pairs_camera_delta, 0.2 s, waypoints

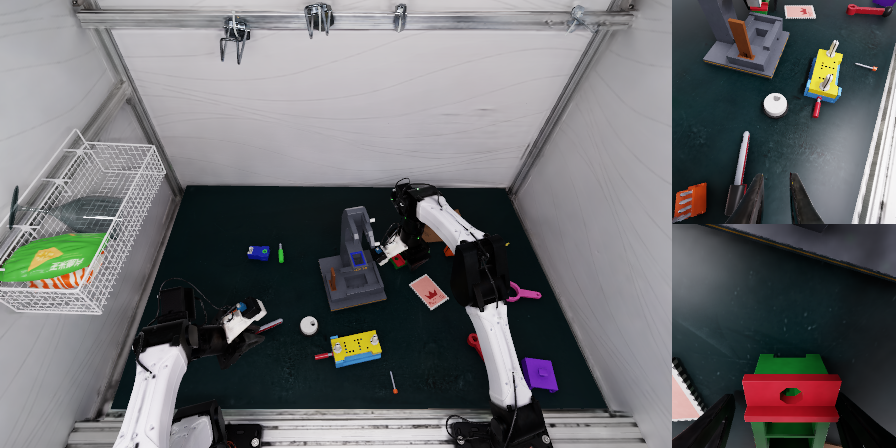R 204 98 1038, 0 65 76, -45 -68 58, 76. L -175 244 777, 66 13 74, 48 68 -56, 23. Camera 877, 1 -64 -77

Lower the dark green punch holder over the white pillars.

R: position x=-1 y=-8 z=-4 rotation rx=+1.2 ry=-0.5 rz=+0.0 grip=+1 | L: position x=+0 y=+0 z=+0 rotation rx=+0.0 ry=+0.1 rz=+0.0 grip=+1
